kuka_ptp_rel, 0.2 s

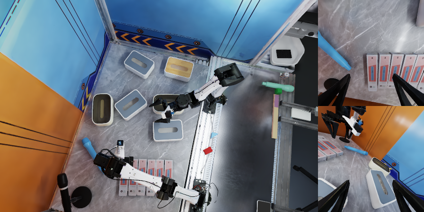R joints 35 82 23 52 5 -29, 338 -91 174, 87 48 -10, 46 -73 50, 93. L joints -11 137 143 -91 8 70, 457 197 143, 7 -15 -99, -98 -17 -4, 93. Camera 250 190 1299, 6 -28 -96, -98 -20 0

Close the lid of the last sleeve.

R: GRIP(93.2)
L: PTP_REL {A1 0.00, A2 -0.50, A3 -0.89, A4 0.36, A5 0.00, A6 -0.02}
L: GRIP(93.2)
